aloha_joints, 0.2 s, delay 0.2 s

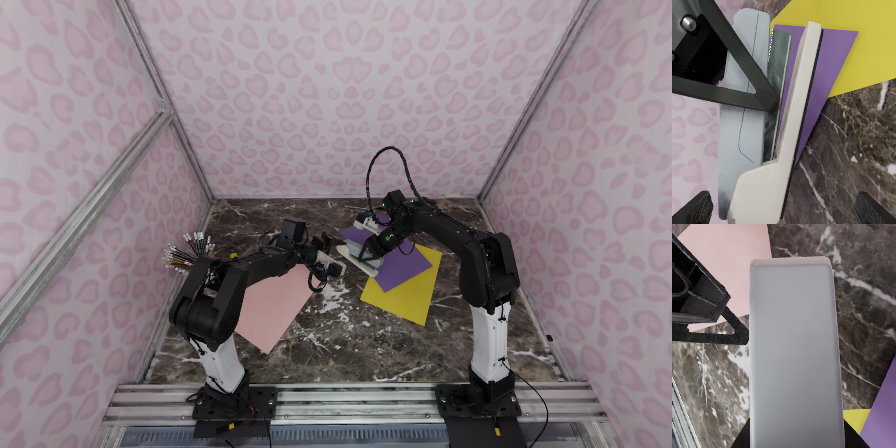R joints 21 122 101 -60 -39 -17, 373 -39 113, -12 64 -76, 64 -54 -55, 36. L joints -21 102 57 3 42 95, 374 44 115, 27 -82 -50, -58 27 -77, 84. Camera -114 64 847, 65 -2 -76, -1 -100 1
[-0.361, 1.784, 1.000, 0.048, 0.739, 1.655, 0.95, 0.372, 2.124, 1.761, -1.039, -0.676, -0.297, 0.41]

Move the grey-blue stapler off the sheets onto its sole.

[-0.323, 1.520, 0.705, 0.289, 0.427, 1.190, 0.89, 0.135, 1.901, 1.576, -0.918, -0.501, -0.249, 0.00]
